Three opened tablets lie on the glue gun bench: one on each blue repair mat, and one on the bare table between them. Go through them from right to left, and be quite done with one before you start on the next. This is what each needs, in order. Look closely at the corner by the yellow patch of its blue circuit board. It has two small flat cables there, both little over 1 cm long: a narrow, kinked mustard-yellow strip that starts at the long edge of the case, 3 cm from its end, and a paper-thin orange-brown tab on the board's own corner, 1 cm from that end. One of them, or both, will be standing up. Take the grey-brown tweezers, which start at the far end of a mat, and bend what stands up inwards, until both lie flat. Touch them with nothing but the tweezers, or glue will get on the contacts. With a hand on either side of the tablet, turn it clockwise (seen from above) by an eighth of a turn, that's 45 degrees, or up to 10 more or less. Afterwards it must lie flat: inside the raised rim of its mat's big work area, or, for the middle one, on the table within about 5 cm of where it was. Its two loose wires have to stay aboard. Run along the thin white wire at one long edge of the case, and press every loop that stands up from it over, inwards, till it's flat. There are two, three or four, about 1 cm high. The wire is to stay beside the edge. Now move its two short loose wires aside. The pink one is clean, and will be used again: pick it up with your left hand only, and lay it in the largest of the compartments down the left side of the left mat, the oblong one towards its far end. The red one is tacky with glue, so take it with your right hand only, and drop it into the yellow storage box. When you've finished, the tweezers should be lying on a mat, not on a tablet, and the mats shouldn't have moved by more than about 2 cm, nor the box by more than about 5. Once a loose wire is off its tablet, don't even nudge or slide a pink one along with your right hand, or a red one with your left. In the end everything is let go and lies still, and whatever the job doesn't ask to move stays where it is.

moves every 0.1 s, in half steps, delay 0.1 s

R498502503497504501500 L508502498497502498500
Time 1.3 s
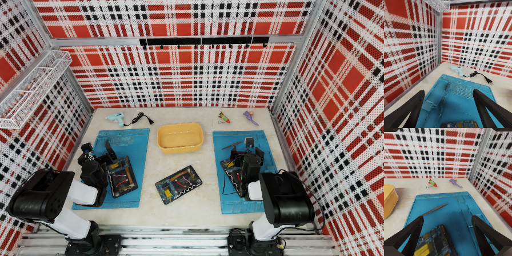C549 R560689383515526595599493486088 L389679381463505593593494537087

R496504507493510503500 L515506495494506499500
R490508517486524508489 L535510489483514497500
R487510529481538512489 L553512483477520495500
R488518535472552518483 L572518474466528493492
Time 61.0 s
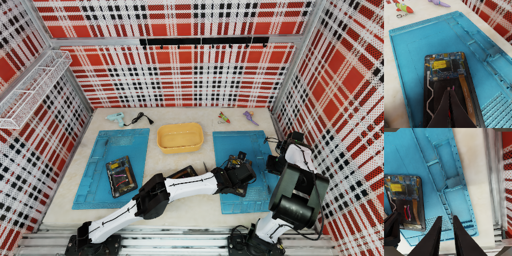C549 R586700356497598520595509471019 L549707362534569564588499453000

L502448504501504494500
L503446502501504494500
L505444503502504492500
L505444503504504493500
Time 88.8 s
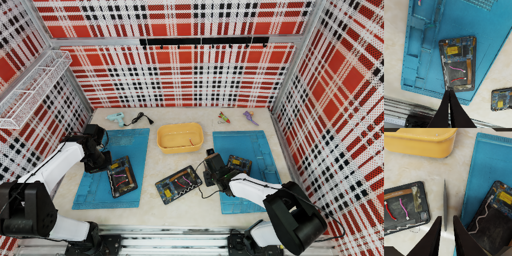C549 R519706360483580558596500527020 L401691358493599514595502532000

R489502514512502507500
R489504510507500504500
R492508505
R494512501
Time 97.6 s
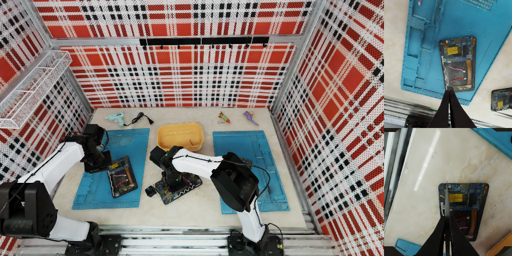C549 R474705339489599491449502586007 L401691358493599515595501532000

hold
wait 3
R503502499
R504502500
R509504505
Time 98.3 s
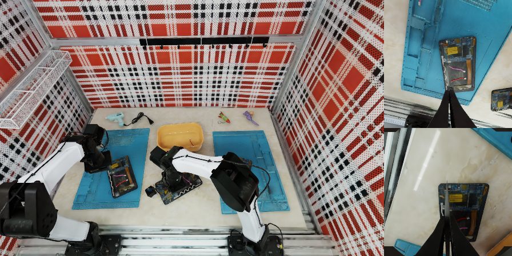C549 R474705339490599491449502586007 L401691358493599515595501532000

R513502510
R516504512
R516504512
R514506508
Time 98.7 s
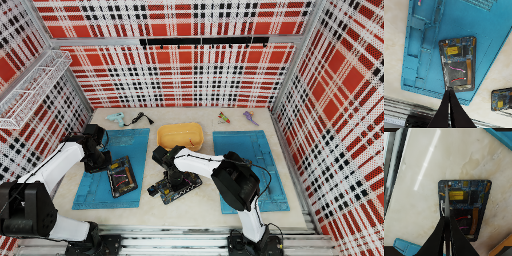C549 R477706341490599491449502586007 L401691358493599515595501532000

R512508507
R510508506
R510506506
R514506508
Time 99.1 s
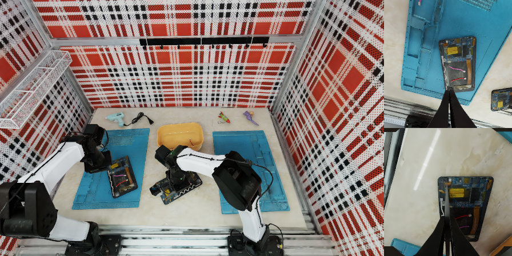C549 R478707341488599491448502586007 L401691358493599515595502532000

R515506509
R517506510
R517506510
R515500509504502498493
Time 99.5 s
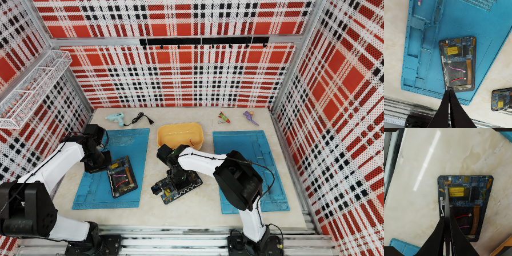C549 R479707342487599491448501586007 L401691358493599515595501532000

R513496506
R510480506506502501493
R504466505509502505493
R505460510507502511493
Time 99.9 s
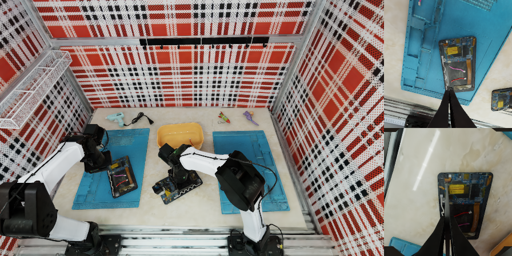C549 R480705342486599492449500586007 L401691358493599515595501532000

R507462516503502514493
R509482531490500520493
R508496540480498525493
R504504547471496532493
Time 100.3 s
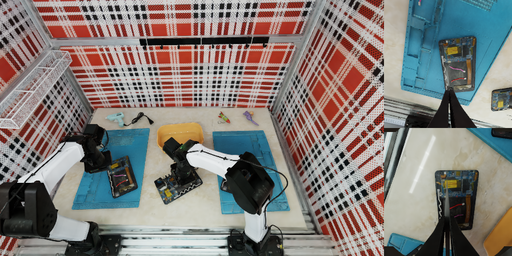C549 R483699347476597493451495587007 L401691358493599515595501532000

R497510547467494534493
R490514531469492528493
R490514513472490523493
R488508497479492515493
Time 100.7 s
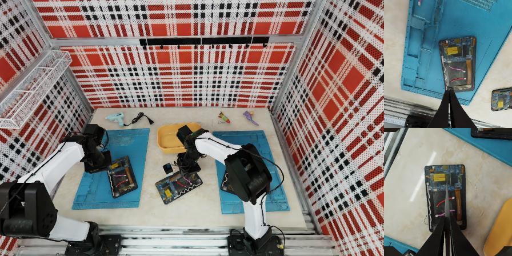C549 R484700356464592484453497588007 L401691358493599515595502532000

R487506490485492509493
R490506489488496504493
R493510493490498501493
R494512494490498501493
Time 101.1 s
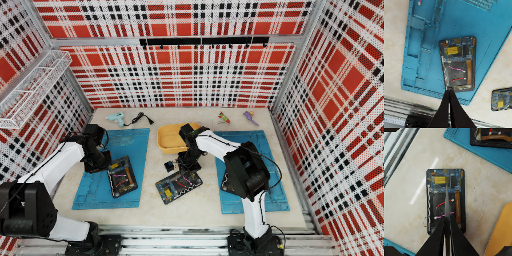C549 R483699356460589479450498587007 L401691358493599515595502532000

R494512494491500499493
R496510495491500499493
R499506494
hold
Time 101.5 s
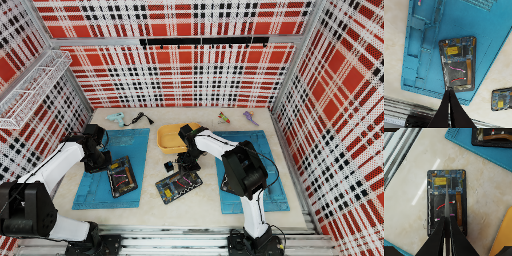C549 R483701355460588476450501586007 L401691358493599515595502532000

hold
hold
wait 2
R492500505502510501493
R485500509502522501493
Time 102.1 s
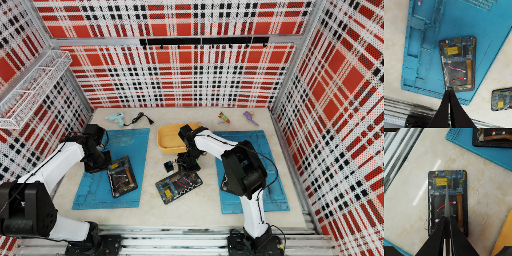C549 R483701355460588475450502586007 L401691358493599515595502532000

R464502520500550504493
R448502527499572506493
R432496533502592508493
R422482546507604511493
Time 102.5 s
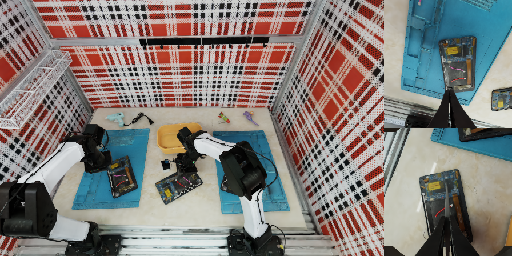C549 R478705356455588482475507597007 L401691358493599515595502532000

R418474560513612513493
R419472570514618516493
R422474577517622515493
R427474577517624515493
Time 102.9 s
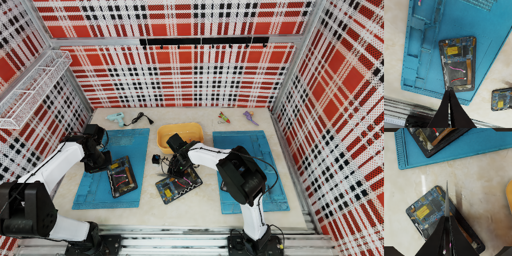C549 R468705359452588503518506598007 L401691358493599515595502532000

R428474578518626516493
R430480579519626514493
R434486581521626515493
R438490577522626514493
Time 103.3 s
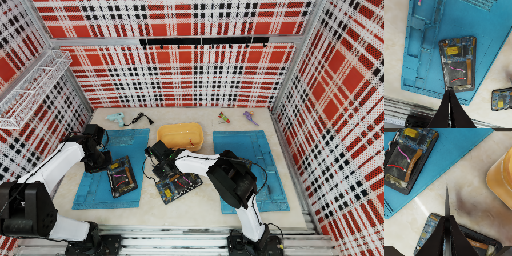C549 R457705364461587531566503575007 L401691358493599515595502532000

R451504571523620512493
R464520562521612508493
R489532548517590503493
R507538535515570498493
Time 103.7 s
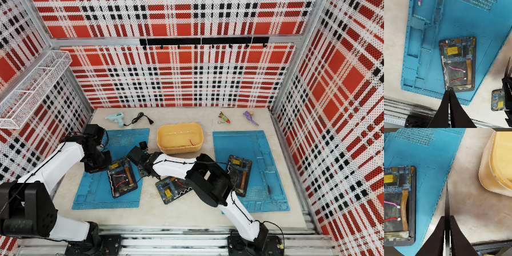C549 R444710372481583552596504529007 L401691358493599515595502532000

R519530526512546496493
R515518521512530496493
R511510516514518497493
R505510515513512498493
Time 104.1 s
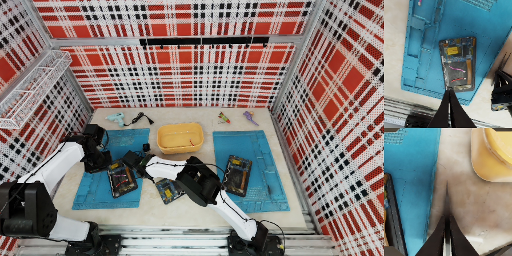C549 R446715374492584554599501513007 L401691358493599515595502532000

R503514514512508496508
R504518512510506495500
R503520511509506496514
R505518508509506496510
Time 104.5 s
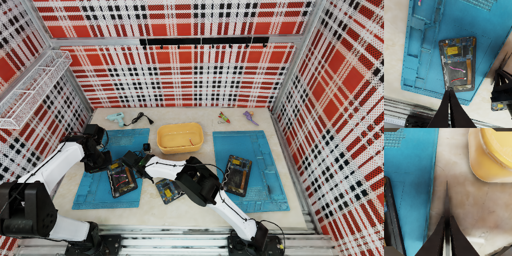C549 R446716374493583555599501512012 L401691358493599515595502532000

R503514507508504498511
R503512507508504498505
R503498507510504499500
R503482507511504502500
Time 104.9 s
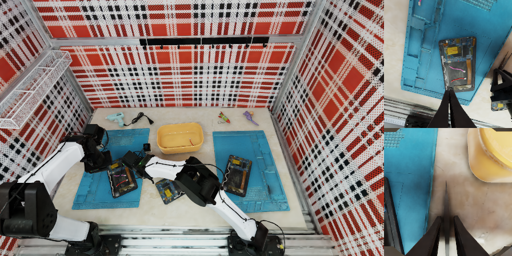C549 R446716375493583556599500511022 L401691358493599515595502532000

R503462507514504504500
R503440507515504507500
R512418503514502511500 L518506494
R520398503515500514500 L535512489498498496500
R552390492505492522505 L580528474494496491500
